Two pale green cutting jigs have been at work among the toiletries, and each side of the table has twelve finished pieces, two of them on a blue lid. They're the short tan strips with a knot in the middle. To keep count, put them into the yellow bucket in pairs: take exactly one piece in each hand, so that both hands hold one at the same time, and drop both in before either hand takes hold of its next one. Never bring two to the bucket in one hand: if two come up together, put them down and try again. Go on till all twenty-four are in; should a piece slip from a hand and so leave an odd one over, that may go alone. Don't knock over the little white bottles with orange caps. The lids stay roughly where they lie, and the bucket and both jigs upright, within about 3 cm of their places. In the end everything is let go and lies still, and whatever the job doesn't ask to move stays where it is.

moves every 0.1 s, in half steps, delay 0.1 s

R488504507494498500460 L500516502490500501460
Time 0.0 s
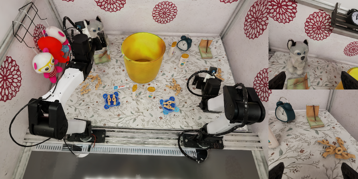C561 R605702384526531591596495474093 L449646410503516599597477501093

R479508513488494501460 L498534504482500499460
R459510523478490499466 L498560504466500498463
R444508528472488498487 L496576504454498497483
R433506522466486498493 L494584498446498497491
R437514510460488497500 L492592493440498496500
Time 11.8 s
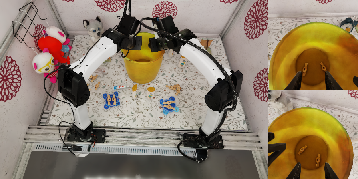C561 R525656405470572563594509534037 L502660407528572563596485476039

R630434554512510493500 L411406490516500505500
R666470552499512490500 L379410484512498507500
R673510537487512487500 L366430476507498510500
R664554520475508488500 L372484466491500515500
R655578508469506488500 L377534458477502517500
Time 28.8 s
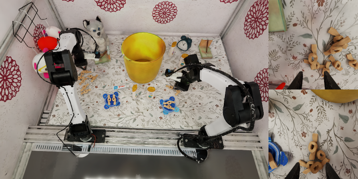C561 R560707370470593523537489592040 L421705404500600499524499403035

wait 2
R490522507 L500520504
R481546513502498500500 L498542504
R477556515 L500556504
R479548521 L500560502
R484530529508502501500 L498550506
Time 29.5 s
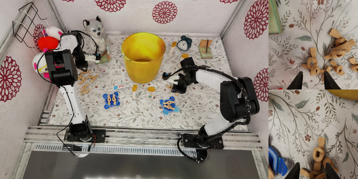C561 R557716369470594518534493594040 L422712403500600497524497403035

R486522533510504501500 L499540510506502502500
R490522527508504501500 L499534510506502502500
R491520523508506501500 L499532508
R495512518506506502500 L498524506
R497506516506506500500 L498516504
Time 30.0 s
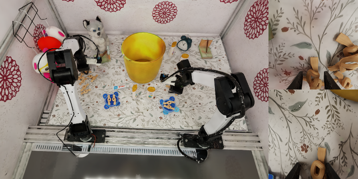C561 R555720372469593521534491594040 L422718404500600499524499403035

R499506514504504500500 L498510504
R501506512 L498508502
R501506512 L498508500
R499506510 L500506498
R501506510504504500472 L500506498500500500476
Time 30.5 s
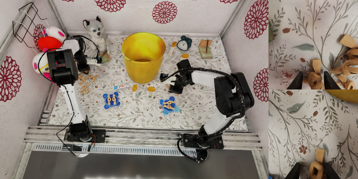C561 R554720372469593521534490593035 L422719404500600500524500403030

R501506510504504500472 L500504498500500500476
R501506510504504498484 L498500500500500500487
R502504506502504498494 L498500500500500500493
R502504506502502498494 L498500500500500500493
R502504506502502498494 L498500500500500500493
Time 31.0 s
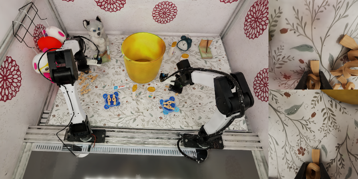C561 R554720373469592522535490593019 L422719404500600500523500403019

R508486499502502498504 L500480500
R516468495 L500462500
R527436486 L500424500
R537402478 L500390502
R539380480 L500374500
R539376482 L501370492
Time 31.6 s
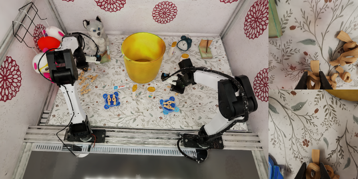C561 R557712371470593523536489593019 L421710406500600500523500403019

R527416482 L503402482
R517452479 L505430480
R509476481496496500500 L505454480
R505478490 L503462486
R504476496 L504462494
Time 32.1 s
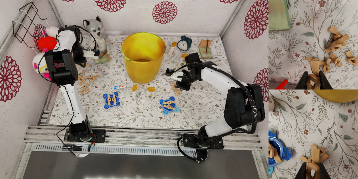C561 R561704368471593521536490593019 L421702404500600497523497403019

R504474500 L502462498506500502490
R502474502504498504500 L502464500508500501490
R500476504504500504500 L502470502508500501504
R498486502 L502484502
L502498502500500500490
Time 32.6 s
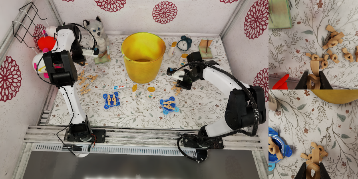C561 R561701368470593523536489593019 L421697404499600501524501403019

L502506502
L502508502
L502512500
L500512500498500500504
L500512500
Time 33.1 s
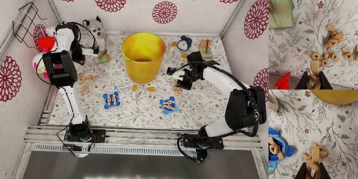C561 R561701368469593522536489593019 L421696404499600501524501403019

L500512500498500500490
L500512500
L500512500498500500504
L500512500
L500510500498500498490
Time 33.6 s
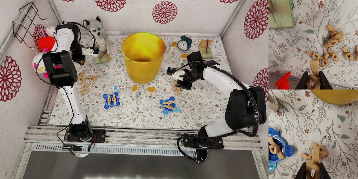C561 R561701368469593522536489593019 L421696404499600501524501403019

L500508498
L500504498
L502502500500500500504
hold
L502498500500500500490
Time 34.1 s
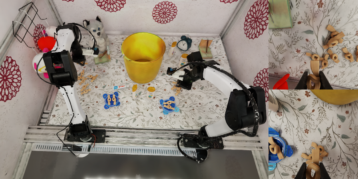C561 R561701368469593522536489593019 L421698404499600500523500403019

R501478512506504502500 L518478507508496496490
R501456522512508503500 L537456516514490493490
R499412540523516509500 L572416530527480486504
R497378552531522512500 L603376542541474479500
R492360557533528516500 L621340547550468473490
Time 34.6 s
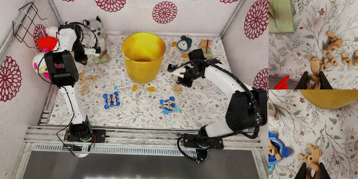C561 R560691374468589533540482590019 L428695407502600504529504404019

R489360555529530518500 L627320544554464469490
R481368549525530520500 L627322538552460465490
R475372548521530523500 L628336528546458459504
R463374548520530525500 L634348522541458455490
R449374551520528529500 L637350519539458451493
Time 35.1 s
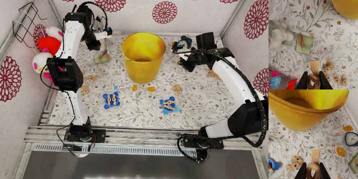C561 R557663385464574556557470576019 L453669413516593532549521415019

R427396555514528531500 L645352517537458448493
R412420562506530536500 L649354515535456446493
R392466567496528534500 L657386508525454444490
R382498568490528535500 L661414504514452443490
R391534559484526527500 L639468505501454452490
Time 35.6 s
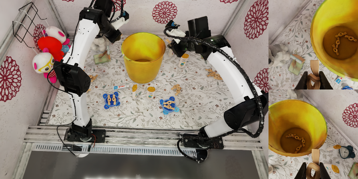C561 R538648395457564563571480568019 L485654412531583546570513430019

R403552550481524523500 L615506513492458460504
R432542540487520517500 L576524523490466473500
R454526533495516512500 L546532527491472483490
R472506526501512510524 L524512525499480488516
R477494521504510508524 L515492519505486492517
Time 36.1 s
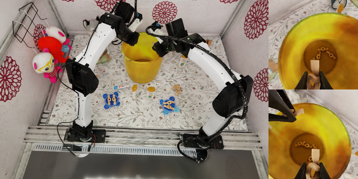C561 R526659399457569558577495564027 L500661411535584543581496442022

R479490519506506506516 L511482517508492494513
R481494517506504504500 L511482515510494493500
R485496515506504502500 L509480515510496495500
R485498515504504502500 L509478515510496495500
R485498515504504502500 L509478513510498495500
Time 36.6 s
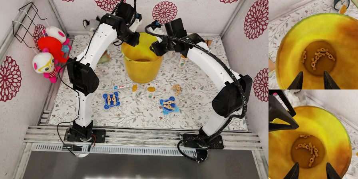C561 R525658400457568559578496562043 L501661412535584543583494444034

R485498513504504502500 L509478513510498495500
R489500511 L509478513510498495500
R495498508 L507480512510498497500
R498496506 L504484508506498498500
R500498504 L502492504
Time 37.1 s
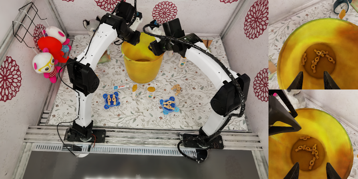C561 R523658401457567561579495561043 L502659413535581546583495445034

L500496502
hold
L498506498
L498504498
L498504498
L498504498
L498504498
L498504498
L498504498
L498504498
L498504498
L500504498
L500504498
L500504498
L498504498
R523486509504502498500 L482486493502500502500
R545472517506502498500 L465468486506500502500
R590460532508506494500 L428448472510502503500
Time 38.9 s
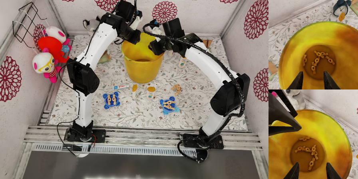C561 R524657402457566562579494560043 L502659413535581547584495445034

R629452542507508490500 L391422461514500505500
R655472540503508486500 L363418452514500507500
R656492530497504482500 L356432447513502509500
R649530517487500481500 L364484442501506514500
R643550509481498481500 L372528444491508517500
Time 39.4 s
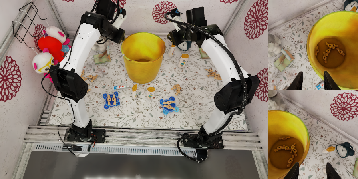C561 R554650413469566568585487551043 L476651407528581551586503449034

R636576503475496482500 L384558445483510517500
R630590498469494484500 L392568445481510517500
R624598488469494484500 L400568444481510517500
R619600483469494486500 L406566442483510515500
R617606475467492486500 L410570442481510515500
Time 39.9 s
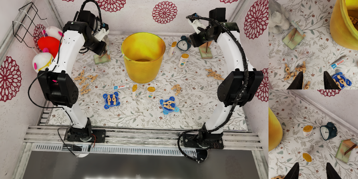C561 R583665416480579558586486549043 L452669398517592535586504449034

R614616469465492488500 L412574441481510515500
R610628461461492490500 L414578443479508515500
R605628455461494490500 L416582445479508515500
R601630448459494493500 L418582445481508517500
R601632444459494493500 L418588445479508517500
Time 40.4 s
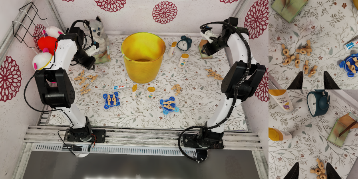C561 R607686413486589543586489551043 L435689386509598515585501448034

R594628440461494492500 L427584446479508515500
R588620436462494494500 L431580452479506515500
R561590444470494496500 L450562465483506511500
R539566451476494498500 L462546472487506509500
R518538463482494499500 L479522485494506506500
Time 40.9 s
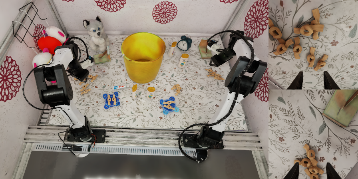C561 R625705407491596527585494552043 L423705377501600500585500447034

R506524468486494501500 L489508491498504504500
R498520470486496503500 L494502492
R496518470488496505500 L497500490
R494516472488498505500 L497500490
R494516472488498505500 L499500488
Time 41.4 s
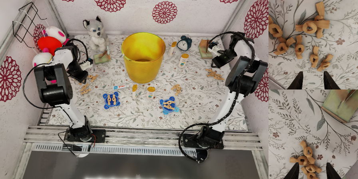C561 R625706406491596526584493553043 L422706377499600501584501446034

R494516474488498505500 L499500490
R495516478490498505500 L499498492
R497512484494500502500 L498496496
R499506492 L498494498
L500496498
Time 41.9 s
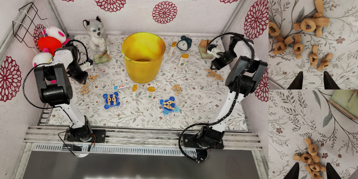C561 R624709403489597520584498554043 L422706376499600500584501445034

R502494504 L500496498
R502494506 L502496500
R502494506 L502496500
R502494506 L502496500
R502494504 L500496498
R502494504
R500494504
R500494504
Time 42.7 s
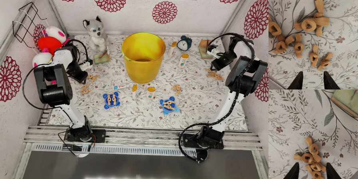C561 R625709402489597520584498554043 L422706376499600500584501445034

R500494502
R500494502
R500496502
R500496502
R500496502
R500496502
R498514506 L500524500
R497532508 L498546498
R495546510 L498558502
R492560506 L497558510
R492562506 L495552518
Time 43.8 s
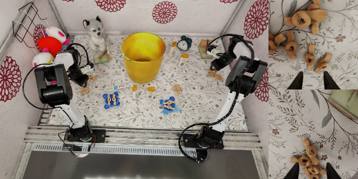C561 R625711404491597523584495554043 L422712373500600498584499446034

R492564504 L495550518
R490562503494500502500 L495546518
R488556503494500502500 L495542514
R488546501494500502500 L495532514
R486538499494500502500 L497524512
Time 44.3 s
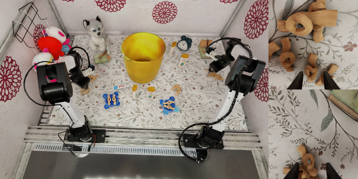C561 R626717406491597524584495554043 L422718375499600500584500446034

R486534495492500502500 L497518510
R484532495492498502500 L496516506
R484532493492498502500 L498516504
R484532493492500502500 L498516504
R488526493492500502470 L498514504498500500477
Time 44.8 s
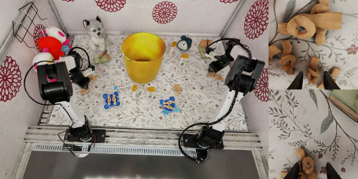C561 R625719406490597523584495555043 L422719375499600500584501446034

R494516494494500502470 L498508502498500500477
R500506496498500500483 L498502502500500500487
R500502498498500500491 L500500502500500500493
R500502498498500500491 L500500502500500500493
R500502496498500500491 L500500502500500500493
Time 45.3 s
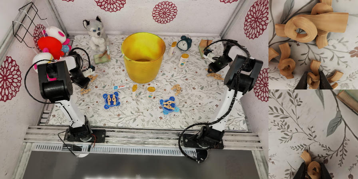C561 R624720405490597521584497555022 L422720375499600499584500446019

R504482494 L500480502
R505464490 L500462502
R509428481 L498424504
R515394477 L498392504
R519372477 L500376500
R519356479508500498490 L501372492
R517382479510498497490 L505410482
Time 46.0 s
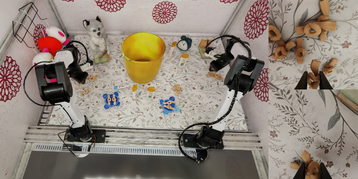C561 R625708403489598519584499554022 L421704379499600502584502446019

R511416483508498498490 L507446478
R505448486506496498490 L507472478
R503460492506496498490 L505478486
R506460498508498498490 L503478492
R506458500508498498490 L504478496
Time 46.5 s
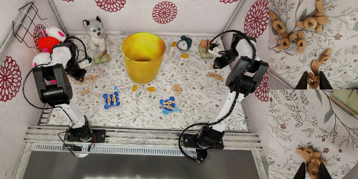C561 R625705401489598517584500554022 L421701376499600498584500446019

R508460499508498498490 L502478498
R506464504510498497490 L502480502
R504476504506500498490 L502488504
R500494502 L502496502
R498506502
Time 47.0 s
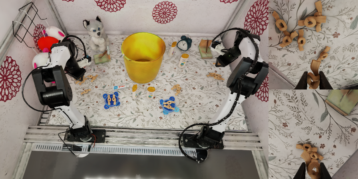C561 R626699401490597522584496555022 L421698376499600500584501446019

R498510500
R498510500
R498510500
R498508500
R498508500
R498508500
R498508500
R500508500
R500508500
R500508500
R500508500
R500508500
R500506500
hold
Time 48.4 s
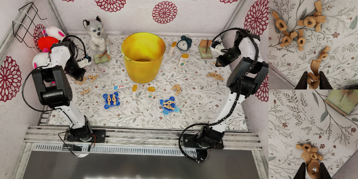C561 R626700401490597521584497555022 L421698376499600500584501446019

hold
hold
R479482509506500502490 L515484513508500496490
R459462517510500503490 L530468524514500493490
R424428529516502507490 L557434545527500488504
R390394541525502510490 L580406559537498486500
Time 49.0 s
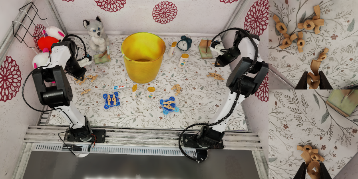C561 R623700402488597521584499554022 L424696379501600504583501445019

R371362546533504512490 L592388562543496481490
R367340544537506512490 L596386560543494477490
R368340536537510514490 L595392552539494476504
R370350528533510516490 L597396552536494474500
R369362520531512518490 L602394554536494472490
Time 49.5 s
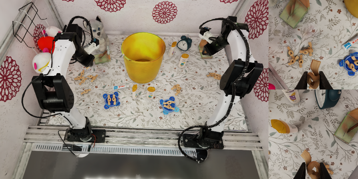C561 R596678412481591537584495554021 L443675390513595530583506444019

R369364516531512520490 L604390556538494472490
R364364511531514520490 L606388555540494471504
R362360511533514522490 L608388555540494469500
R358364509535516522490 L612392553538494470490
R360370507533518522490 L616394555536494468490
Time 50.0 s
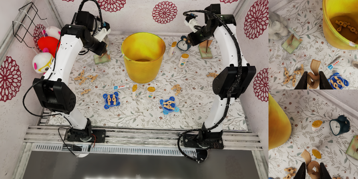C561 R567661414472583548586499551021 L464656398528583549583505445019

R360386501529520522490 L626412556532496470504
R358396499527522522490 L632432560526496470500
R357436493519526521490 L634482558517496477490
R357470491511528521490 L630518554509496483490
R381516495499530516490 L605554548499496492504
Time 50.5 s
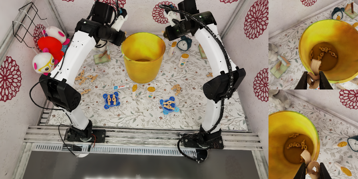C561 R534649410465575556588506547021 L491647403542571556581499441019

R406552504491530513490 L583572545496496498500
R447560513490528507490 L551558539498494500490
R471550516492524502490 L530542534502494500490
R491520517500518502523 L516522527504494500521
R495498516506514502523 L511518523504496500521
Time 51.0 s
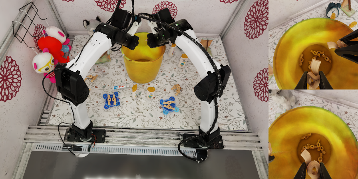C561 R521662408468580551592514536035 L502657406543574552580495440031

R495486514510510501517 L511520521504496502515
R495486512510506501500 L509520519
R495486512510506501500 L509516519
R495486512510504501500 L507516518
R495486512510504501500 L507516518
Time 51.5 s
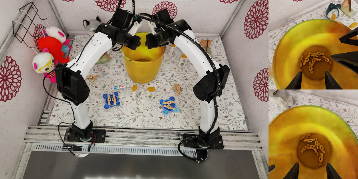C561 R521662408469580551593514534043 L502657406542574552580496441038

R495486512510504499500 L507516518
R497488510510502499500 L505516516
R499490508508502499500 L503512510
R500494504 L500504506
R502492502
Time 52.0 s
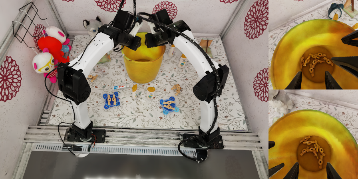C561 R520661410470578555594513533043 L503660408541574554581497442038

R502492498
R500490496
R502490496
R502490496
R502490496
R502490496
R502490496
R502492496
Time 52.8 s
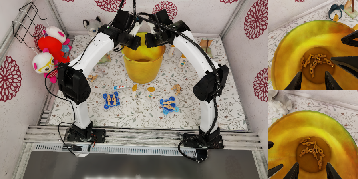C561 R520661410470578555594512533043 L503660409541573554581497442038

R500494496
hold
hold
R500504500
R500504500
